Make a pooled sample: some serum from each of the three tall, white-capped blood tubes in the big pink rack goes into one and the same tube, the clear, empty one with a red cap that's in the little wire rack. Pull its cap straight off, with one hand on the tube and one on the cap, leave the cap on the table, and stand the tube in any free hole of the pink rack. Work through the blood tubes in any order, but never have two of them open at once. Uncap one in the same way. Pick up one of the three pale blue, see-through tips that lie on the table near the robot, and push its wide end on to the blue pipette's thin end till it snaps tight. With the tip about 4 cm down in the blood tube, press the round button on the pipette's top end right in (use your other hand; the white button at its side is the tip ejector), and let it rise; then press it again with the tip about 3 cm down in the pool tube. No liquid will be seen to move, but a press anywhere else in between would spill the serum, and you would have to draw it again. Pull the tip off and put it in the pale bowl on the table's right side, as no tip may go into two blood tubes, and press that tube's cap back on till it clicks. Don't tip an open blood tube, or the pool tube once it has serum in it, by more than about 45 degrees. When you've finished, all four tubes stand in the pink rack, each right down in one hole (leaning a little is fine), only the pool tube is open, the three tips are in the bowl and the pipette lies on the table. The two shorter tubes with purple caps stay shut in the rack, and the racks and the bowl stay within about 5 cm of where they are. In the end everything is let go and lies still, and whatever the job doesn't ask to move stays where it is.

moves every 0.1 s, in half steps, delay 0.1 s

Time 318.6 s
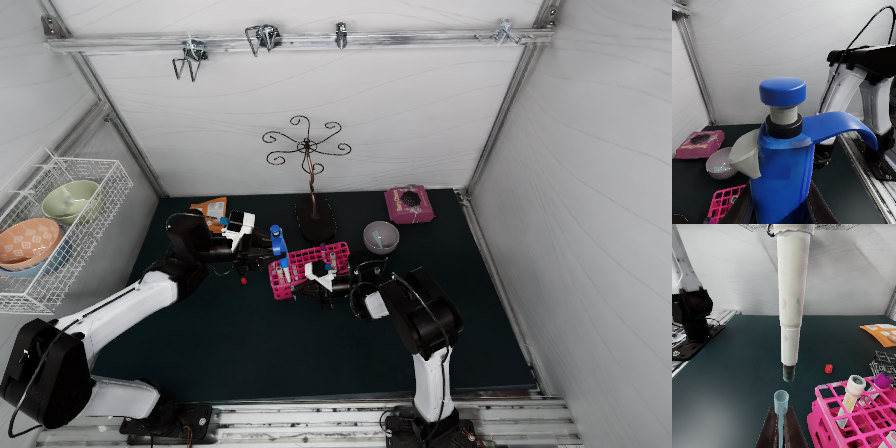C549 R470686351400508495495497600006 L472641359600499507507505400032

R499504506503504504495
R501506504
R500504502
R500502498
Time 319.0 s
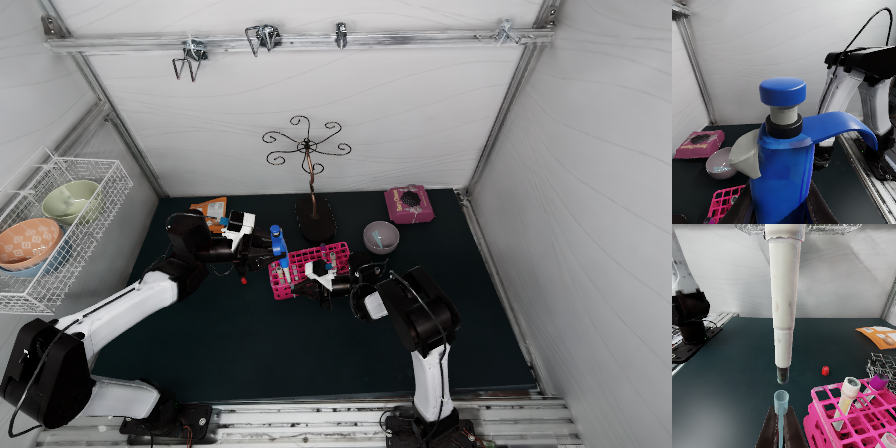C549 R469686352400506497496496600006 L472642359600499507507505400032

hold
R502504498
R502504498
R502504498
